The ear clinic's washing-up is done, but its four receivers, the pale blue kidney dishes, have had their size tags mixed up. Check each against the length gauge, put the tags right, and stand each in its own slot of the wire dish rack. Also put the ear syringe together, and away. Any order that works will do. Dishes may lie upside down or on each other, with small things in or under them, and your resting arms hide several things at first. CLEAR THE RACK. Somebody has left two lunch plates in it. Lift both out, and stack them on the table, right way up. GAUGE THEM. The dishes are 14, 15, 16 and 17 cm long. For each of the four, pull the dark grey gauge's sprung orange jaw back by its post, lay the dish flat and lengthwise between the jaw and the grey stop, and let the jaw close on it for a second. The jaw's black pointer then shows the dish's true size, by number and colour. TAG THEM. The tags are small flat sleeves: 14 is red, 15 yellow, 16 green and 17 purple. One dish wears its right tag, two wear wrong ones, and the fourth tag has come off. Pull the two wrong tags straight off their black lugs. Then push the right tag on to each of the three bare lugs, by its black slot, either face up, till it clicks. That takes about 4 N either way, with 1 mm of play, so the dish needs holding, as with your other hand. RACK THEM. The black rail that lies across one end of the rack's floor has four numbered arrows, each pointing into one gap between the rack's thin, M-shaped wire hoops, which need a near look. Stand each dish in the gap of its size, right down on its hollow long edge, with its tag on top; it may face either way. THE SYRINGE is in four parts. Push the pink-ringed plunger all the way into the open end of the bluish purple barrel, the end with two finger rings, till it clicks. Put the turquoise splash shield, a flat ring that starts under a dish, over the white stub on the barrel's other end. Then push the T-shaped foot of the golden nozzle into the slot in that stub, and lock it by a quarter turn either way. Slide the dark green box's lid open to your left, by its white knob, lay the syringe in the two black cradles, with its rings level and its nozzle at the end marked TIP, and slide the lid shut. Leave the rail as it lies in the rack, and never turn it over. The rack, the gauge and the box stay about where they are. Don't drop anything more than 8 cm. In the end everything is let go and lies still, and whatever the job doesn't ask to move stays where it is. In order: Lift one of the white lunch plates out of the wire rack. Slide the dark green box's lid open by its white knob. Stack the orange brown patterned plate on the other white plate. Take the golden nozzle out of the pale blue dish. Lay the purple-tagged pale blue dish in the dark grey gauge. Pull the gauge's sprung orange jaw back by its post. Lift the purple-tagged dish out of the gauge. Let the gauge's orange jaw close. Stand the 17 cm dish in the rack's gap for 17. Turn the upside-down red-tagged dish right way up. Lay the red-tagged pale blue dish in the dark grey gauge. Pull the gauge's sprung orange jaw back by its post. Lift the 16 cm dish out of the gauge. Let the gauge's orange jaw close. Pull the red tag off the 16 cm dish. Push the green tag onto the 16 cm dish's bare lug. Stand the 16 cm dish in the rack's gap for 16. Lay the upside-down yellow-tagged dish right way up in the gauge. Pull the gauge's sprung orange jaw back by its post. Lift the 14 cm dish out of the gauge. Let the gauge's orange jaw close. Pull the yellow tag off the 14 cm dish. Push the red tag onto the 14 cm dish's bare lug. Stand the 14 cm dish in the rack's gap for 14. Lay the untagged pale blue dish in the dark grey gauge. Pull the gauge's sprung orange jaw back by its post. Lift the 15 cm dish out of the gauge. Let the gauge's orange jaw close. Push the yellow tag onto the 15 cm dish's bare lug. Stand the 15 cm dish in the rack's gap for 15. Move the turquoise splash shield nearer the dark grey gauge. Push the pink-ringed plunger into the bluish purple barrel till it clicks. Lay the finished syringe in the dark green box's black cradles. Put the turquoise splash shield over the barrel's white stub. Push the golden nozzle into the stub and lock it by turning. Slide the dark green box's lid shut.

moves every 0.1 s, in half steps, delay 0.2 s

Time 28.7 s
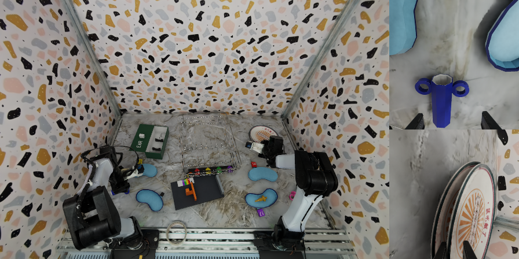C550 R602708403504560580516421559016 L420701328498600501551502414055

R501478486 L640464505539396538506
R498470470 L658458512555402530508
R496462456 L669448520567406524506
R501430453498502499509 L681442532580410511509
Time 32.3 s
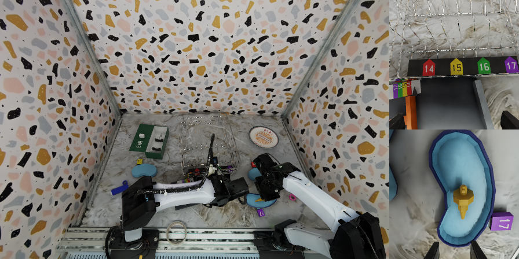C550 R579703317507599509527507404030 L520684332496572569600499506091

R502500491
hold
hold
hold
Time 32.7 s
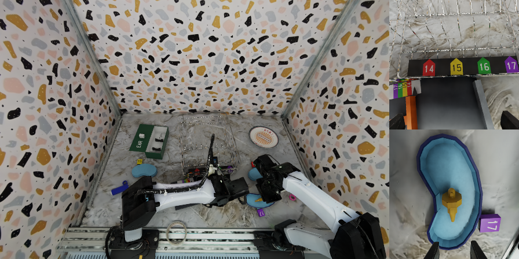C550 R581703314510599505528502404030 L520684332496572569600500506091

hold
L504514508
L507526521500500497500
L513546535501502496500
L514566551
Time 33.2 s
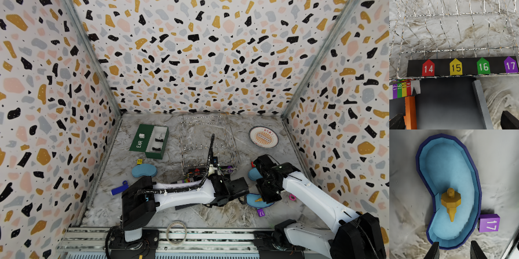C550 R581703314510599505528502404030 L520684333497572569600499506091

L507562556
L505544552
L500522543500502500500
L495512539499502502500
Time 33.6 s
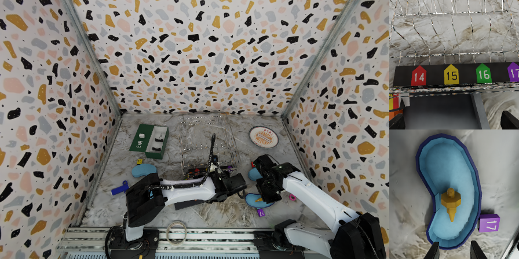C550 R581703314510599505528502404030 L521692339497572569600498506091

L493514538
L492514542
L495512549
L498508552
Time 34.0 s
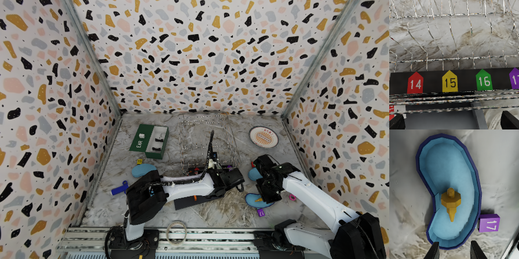C550 R581703314510599505528502404030 L521693344498573569600498504091

L502504552
L505498555
L507494556
L509488557505498496500
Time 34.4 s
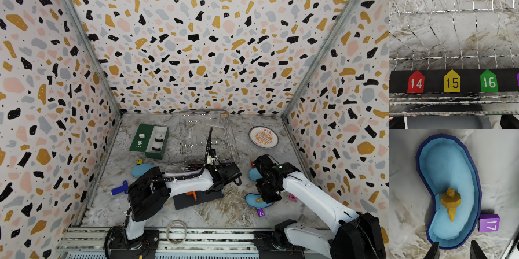C550 R581703314510599505528502404030 L519695349496574567600501504091

L509486557506498495500
L508486555508496493500
L507486543508496493500
L507484533508496493500
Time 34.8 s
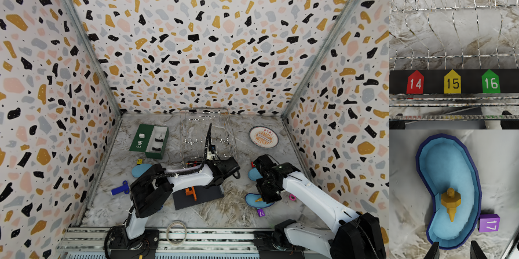C550 R581703314510599505528502404030 L519696354495575566600503504091

L508484529508496493500
L508484526508496493500
L508484526508496493500
L508484526508496493500
L506484525508496493500
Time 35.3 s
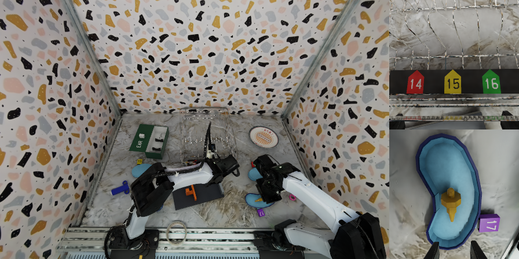C550 R581703314510599505528502404030 L519696355495575566600503504091

L505486519508496493500
L503490512506496495500
L502492507505496496500
L500494503
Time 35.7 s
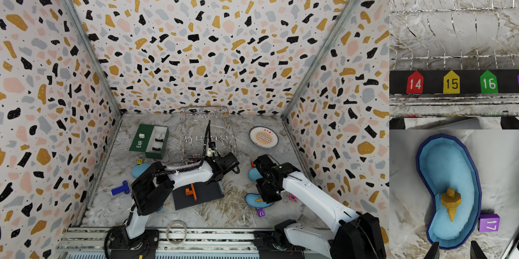C550 R581703314510599505528502404030 L520695358496574567600501504091

L499496502
hold
hold
hold
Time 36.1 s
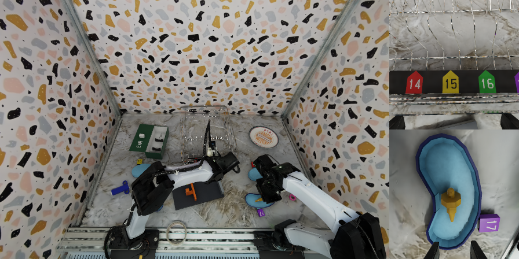C550 R581703314510599505528502404030 L520694358497573568600500505091

hold
hold
L497502498
L497502498
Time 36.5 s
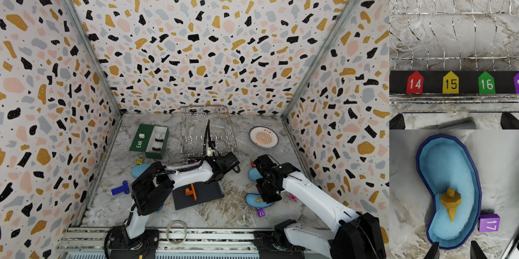C550 R581703314510599505528502404030 L520694359497572569600499506091

R501514506502500501500 L497496485
R503528510503498502500 L494488472
R502552517506498502500 L467482439492488501500
R500564526509496505500 L438476407484480498500
R501562528509498505500 L392486385472462491500
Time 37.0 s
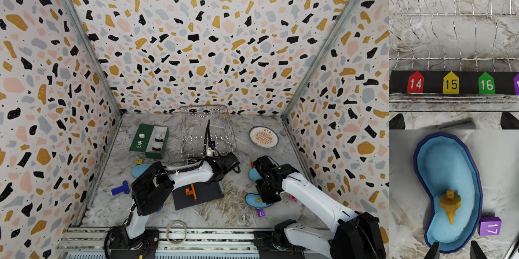C550 R581705314510599505529502404030 L520694359496572569600499507091

R498552529509500505500 L353506373461450485500
R498538519506502502500 L333530373451440482500
R503534502500502500500 L331546371444438481500
R503522500 L336546372442436480500
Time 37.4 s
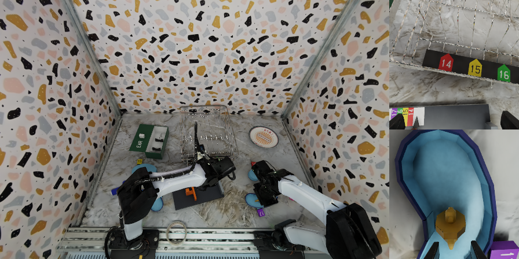C550 R582716315509599506531503405030 L508688347490576565596490527091

R504512501 L341544369442438480500
R502502507 L342542367444438481500
R502500507 L345542364442438483500
R503500502 L357540368443444486500
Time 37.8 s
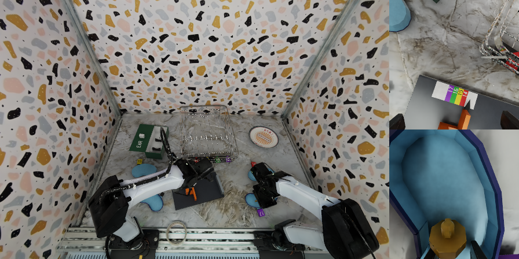C550 R582719314509599505531502405030 L484690335483587546579485559091

R503500502 L369538373444450487500
L403534397455466490500
L431530419465480493500
R502500501500502500477 L466526436470494497500
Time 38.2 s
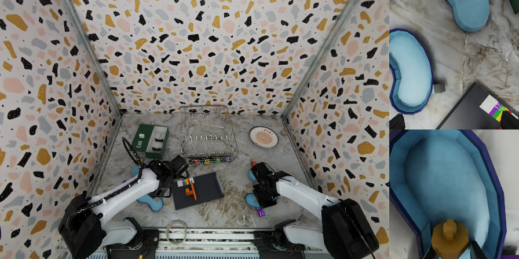C550 R582719315509599505530502405030 L462692325480594528555487583091

R499500502500502500477 L484524442473502499500
R499500502500500500489 L493524444473506499500
R499500502500500500494 L495524445473508499500
R499500502500500500495 L495524445473508499500
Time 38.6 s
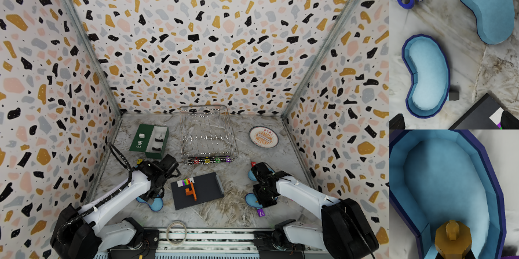C550 R582719315509599505530502405013 L456692323480595525547487587091

R500500500500500500495 L495524445473508499500
R501486496497500500490 L497520452476506499500
R503472492 L499512466481504498500
R507440511494496498490 L500506480488502499500
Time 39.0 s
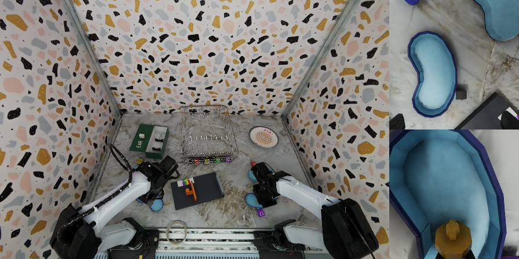C550 R582719315509599505530502405013 L456694320480596520548492587091

R512412527493492499490 L500502490
R523416581497484500490 L499502494
R534438613497476500490
R551468633497470500490
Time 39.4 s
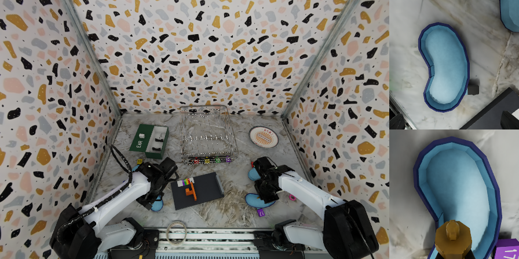C550 R583711319509599505530502405013 L456695317482597514550497587091

R559478649503466500490
R574486646504468501490
R583494641507470501490
R597504626506474499490
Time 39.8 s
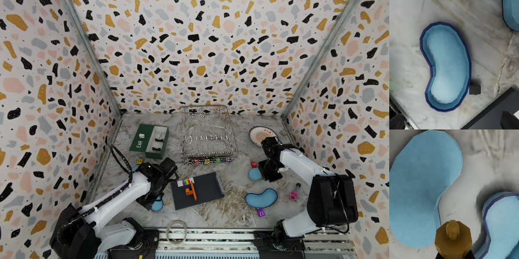C550 R592706341508600503537499407013 L456695316482597513550498587091

R604512617506474499490
R603516603506476499490
R601518591506478499490
R574510565506488499490
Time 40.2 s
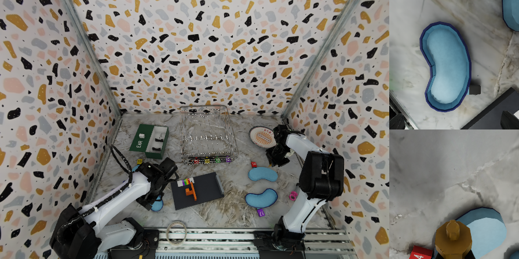C550 R607709359508600503543500410013 L456695316482597513550498587091

R550502549506496499490
R522494527
R506488518
R500488510
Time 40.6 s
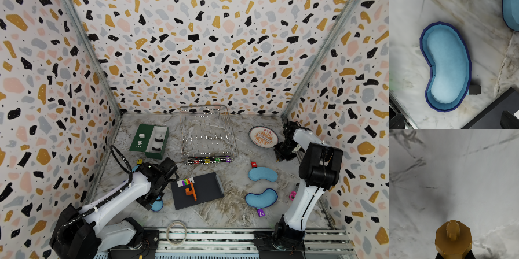C550 R622714370508600504546500411013 L456695316482597513550498587091

R497488510
R497488510
R497488510
R498490509
R498492506
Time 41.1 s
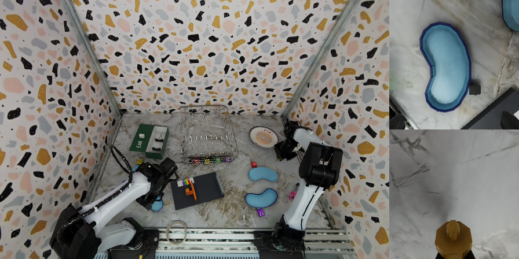C550 R623713371508600505547501412013 L456695316481597513550498587091

R498496503
R499496502
hold
hold
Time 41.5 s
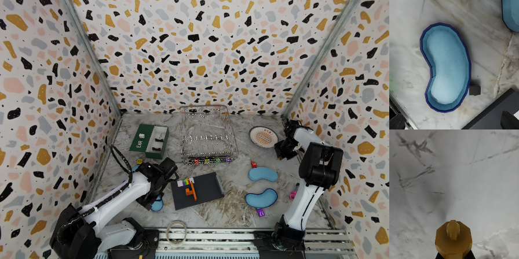C550 R623713371508600506547502412013 L456695316481597513550498587091

R500506503 L497516508503500500500
R499514504 L493532512504502498500
R499526507503500500490 L483564525507504498500
R501540508 L477584540511504496500
R499548502 L482584542512506494500
R497552490496500502490 L496574545513506493500
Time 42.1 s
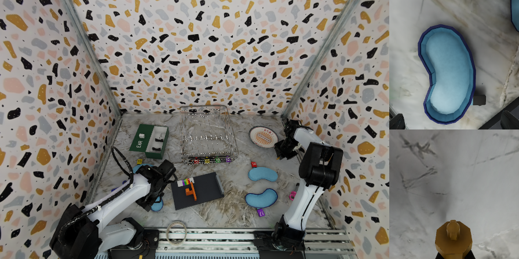C550 R623713373508599507547503412013 L453702316480597513549498587091

R496540489 L499556527508504496500
R498528493 L494548508500500500500
R498520493 L494530501
R499520492 L498514503
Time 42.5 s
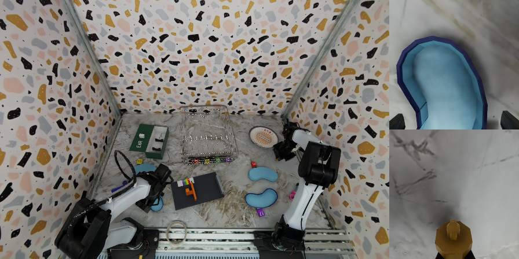C550 R623717373507599507547503412013 L450714318481597514549497587091

R497520490 L501504508
R497516490 L499500507
R499510494497500500518 L498500506
R500504497500500500518 L498502503
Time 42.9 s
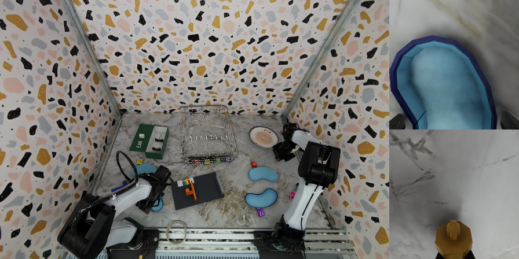C550 R623719372507599507547503412013 L449717318481597513549498587091

R500502500500500500515
hold
hold
hold
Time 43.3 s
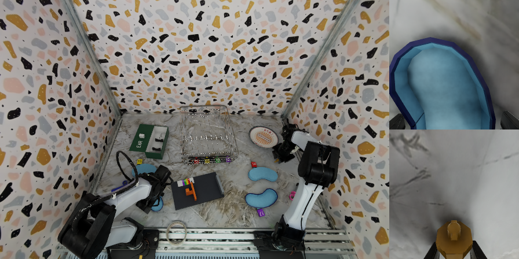C550 R623720372507600507547502412030 L449717319481597513549498587091

R499482494
R497464490497500500500
R485434471492472504500 L500500500500500500464
R473406456492446507500 L500500500500500500464
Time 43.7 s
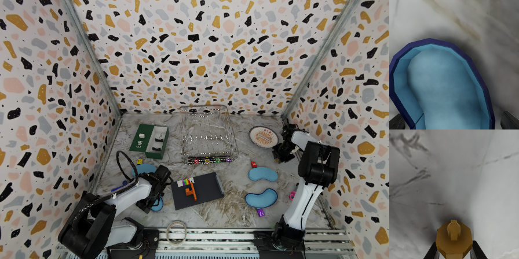C550 R623720371507600506547502412030 L449717319481597514549498587091

R461404447497404510511 L500500500500500500481
R450414441502374514511 L500500500500500500488
R443444430503358515513 L500500500500500500488
R439466425503352515507 L500500500500500500488
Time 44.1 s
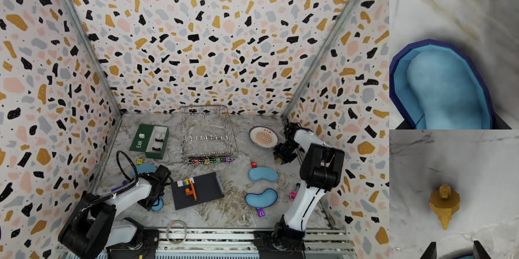C550 R620711366502600503569501428038 L449717319481597514549498587067

R439474422505354516511
R441468423509356517507
R441464423514358518511 L498482496497500500490
R440464421514360521507 L496466489
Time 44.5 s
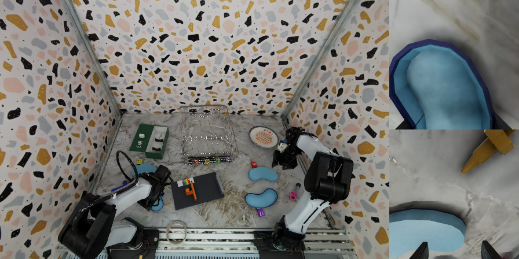C550 R613708355492600500599508488053 L449717319481597514549498587067

R440468418516362522511 L499444484486532499490
R437470415516364522507 L503428480476564494490
R435472411519364525511 L514444485472602491490
R433472410520364526507 L523472483468630485490
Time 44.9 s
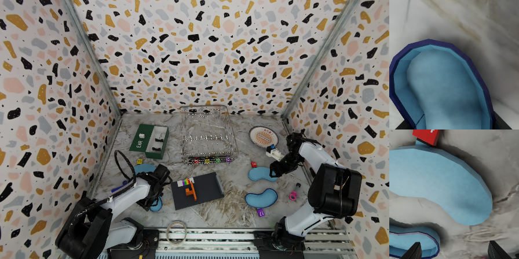C550 R607705347484599498588515545064 L448714318480597513551499586067

R434472408522366527511 L528492486474644485490
R433474407524366528508 L534496496483648479490
R434474406525370530511 L534494499492646478490
R435474404527372531507 L532498497497644478490
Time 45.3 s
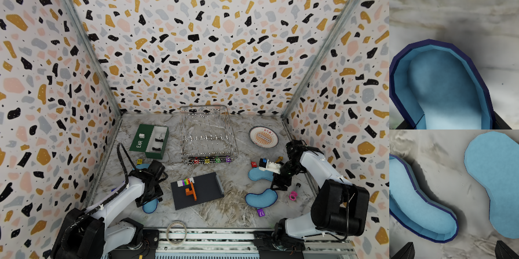C550 R596702335476597494534514593080 L449708316490599507590506542067

R451480424517410523506 L532500495503642480490
R463484443511446516500 L529500495509640479490
R475490463501474511500 L531498499517640478490
R481492472497488508500 L533496500523638477490
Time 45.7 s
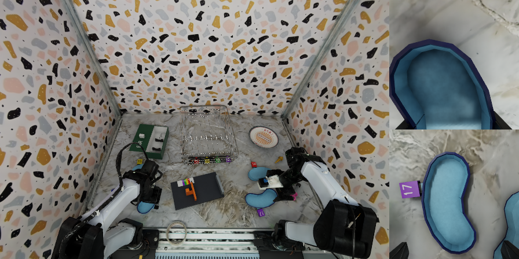C550 R587699325470595492479502598090 L449708315502600505598499478067

R484494478494494508500 L534496501527636478490
R486494479494496508500 L533496503532634479490
R489494479494498508500 L526496505526592482490
R489494479494500505500 L521496506518552486490
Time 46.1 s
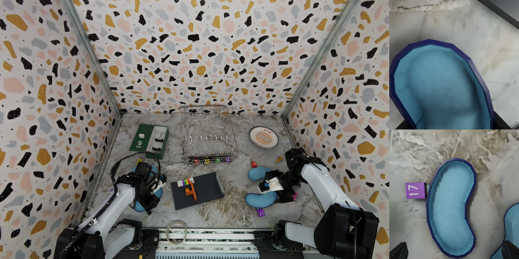C550 R585698324469595491471499596091 L449709313513599505566495425067

R492494481494500505500 L521494509513526487490
R494494488 L520492510510514487490
R496496492 L520492510508508486490
L520492510507506488490
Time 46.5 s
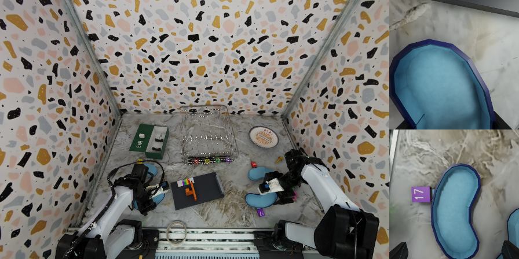C550 R584698321467594489471501596091 L449710313517598506543499410067

L520492510507504488490
L520494510507504488490
L517494508506502489490
L514496505503502492490
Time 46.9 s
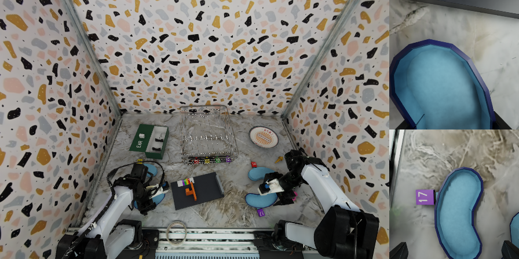C550 R583697320466593488471502596091 L450709313519598507541499409067

L508498503
hold
hold
hold
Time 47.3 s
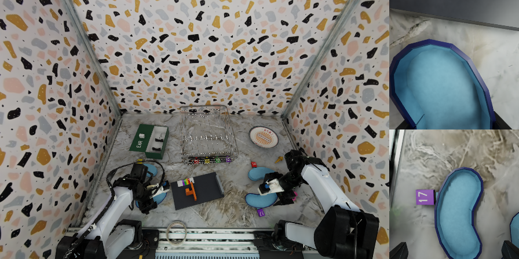C550 R583697320466593488471502596091 L452709314523597509540499409067

hold
R501518506503500500500 L499508502
R503534510504500498500 L499516504502500501490
R502570517510502497500 L499526507504500501490
R502596527512502497500 L500532510
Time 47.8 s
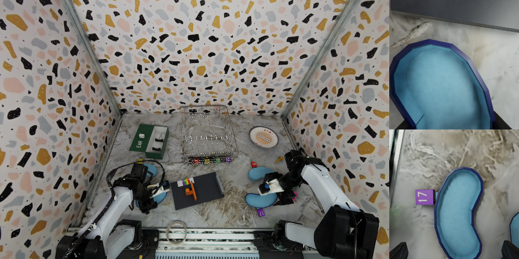C550 R583698320466593488471502596091 L452709315523597509540499409067

R501598531512502497500 L499532507
R499586537514502498500 L499530502499500502490
R496562522508502499500 L499518502
R492550501500502500500 L498508503
